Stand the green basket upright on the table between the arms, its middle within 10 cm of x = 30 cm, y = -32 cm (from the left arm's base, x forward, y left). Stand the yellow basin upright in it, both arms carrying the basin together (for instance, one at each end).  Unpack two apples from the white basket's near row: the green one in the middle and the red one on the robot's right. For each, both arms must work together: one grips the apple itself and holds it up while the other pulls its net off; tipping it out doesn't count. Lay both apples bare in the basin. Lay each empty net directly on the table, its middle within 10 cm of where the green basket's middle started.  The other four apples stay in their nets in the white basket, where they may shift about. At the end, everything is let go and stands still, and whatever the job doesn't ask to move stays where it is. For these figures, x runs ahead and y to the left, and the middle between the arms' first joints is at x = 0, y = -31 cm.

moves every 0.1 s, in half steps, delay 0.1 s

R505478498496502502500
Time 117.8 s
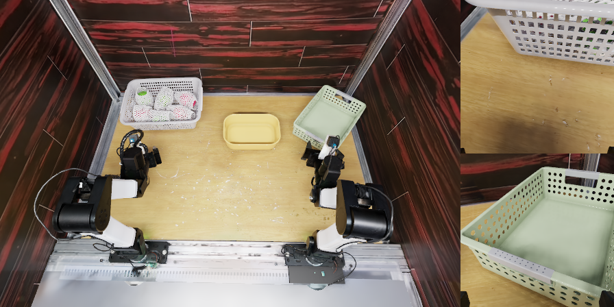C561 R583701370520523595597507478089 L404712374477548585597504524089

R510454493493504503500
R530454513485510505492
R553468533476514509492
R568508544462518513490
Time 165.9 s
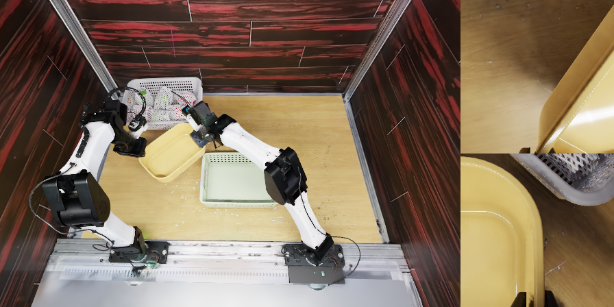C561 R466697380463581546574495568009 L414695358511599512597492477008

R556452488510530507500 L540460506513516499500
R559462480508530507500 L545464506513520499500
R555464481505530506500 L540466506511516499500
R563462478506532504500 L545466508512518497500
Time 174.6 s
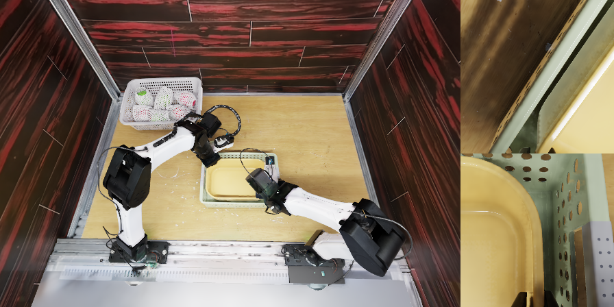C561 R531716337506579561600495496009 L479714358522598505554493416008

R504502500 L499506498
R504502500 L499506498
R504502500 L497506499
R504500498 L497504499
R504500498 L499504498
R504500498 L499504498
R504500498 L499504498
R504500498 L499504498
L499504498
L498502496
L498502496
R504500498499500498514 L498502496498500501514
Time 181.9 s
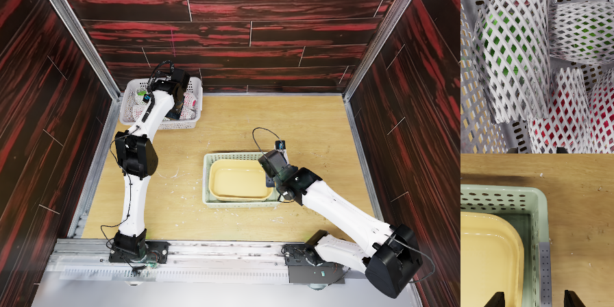C561 R538694339507580560600493498039 L432699413470586541522464591023

L520498506504502494500
L516500501
L514502498
L513502499
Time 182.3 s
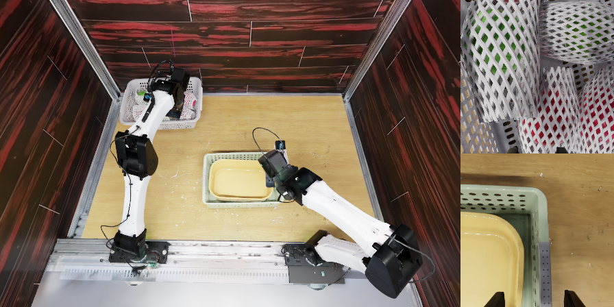C561 R538694339507580560600493498039 L433698415471585543521461590023

L510500498
L504500498
hold
hold
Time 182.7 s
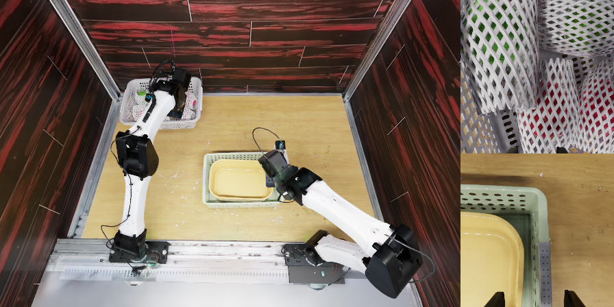C561 R538694339507580560600493498039 L434699414473586543521461590023

hold
L489514501496498500500
L481528502493496499500
L478538506493496499500
L478544510494498501500
L480530509
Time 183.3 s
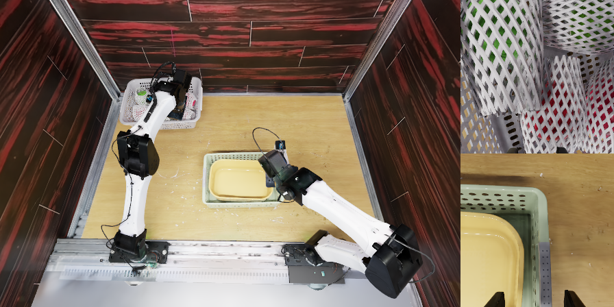C561 R538694339507580560600493498039 L434702415473587542521463591023

L481528511
L483526512
L483530512
L484530507
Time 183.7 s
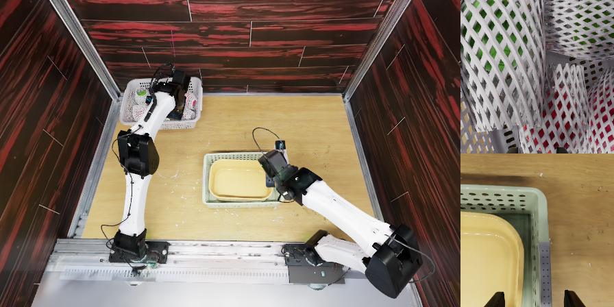C561 R538694339507580560600493498039 L433704416473587542520463591023

L484530507
L484530507
L484532507
L484532507
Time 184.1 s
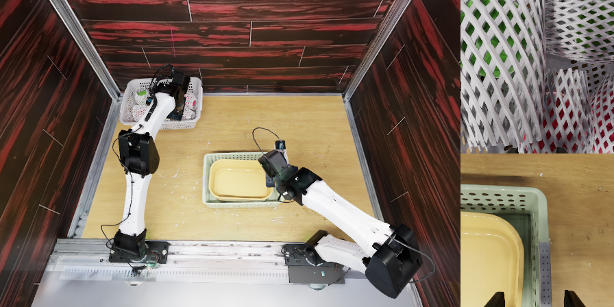C561 R538694339507580560600493498039 L432706417473587542519463591023

L485528505
L486522504
L487518501
L487516501
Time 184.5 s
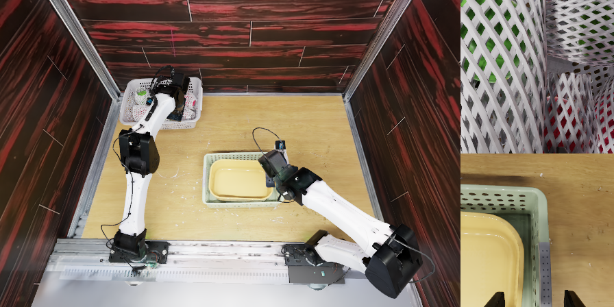C561 R538694339507580560600493498039 L432708418473587542519462591023

L487518500
L487518500
L488516499
L492512497496500502495
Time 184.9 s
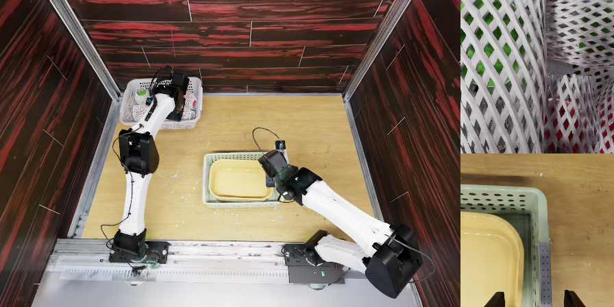C561 R538694339507580560600493498039 L431709418473587542520462591023

L497512497496500502495
L497512497496500502495
L498512496496500502495
L498510496496498502495
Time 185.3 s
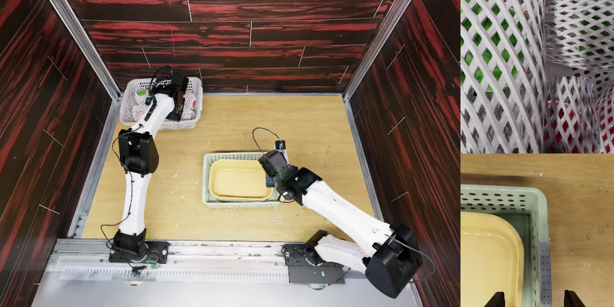C561 R538694339507580560600493498039 L431709419473587542520463591018

L498510496496498502495
L498508496498498501495
L498508495498498501495
L498506495497498499495
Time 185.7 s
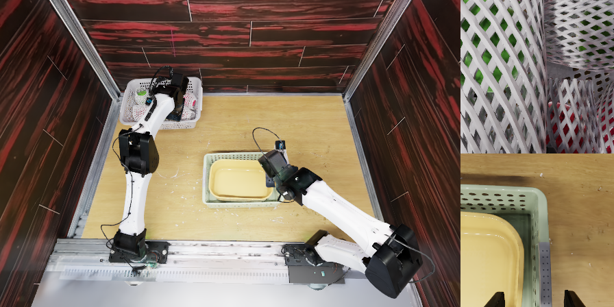C561 R538694339507580560600493498039 L431709419473587542520463591009

L498506496497500499495
L500506496497500499495
L500504496
L500504496
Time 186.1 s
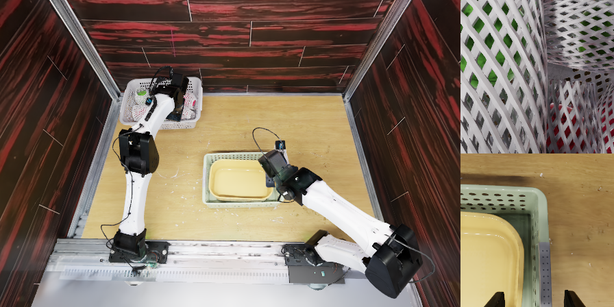C561 R538694339507580560600493498039 L431709419473587542520463591001

L498504496
L500504496
L500504496497500499508
L500504496
L500504496
L500504496
L500504496
L500504496
L500504496
L500504496
L498504496
L498502496
L498502496
L498502496
L497502497
L497492499501500513490
L496482502506500522499
L495472504508500532500
L494462507512500541500
L490450511515502546500
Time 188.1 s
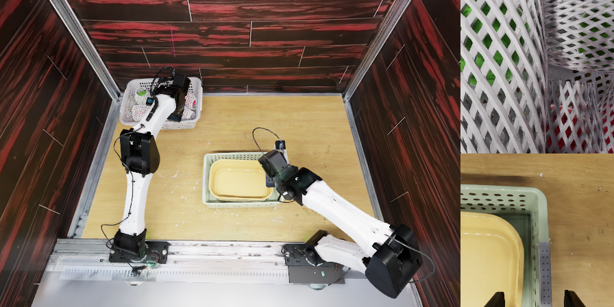C561 R538694339507580560600493498039 L430709418468585542522464591000

L490438516517502547500
L491436519519502537500
L494438525521502528500
L497442528522502519500
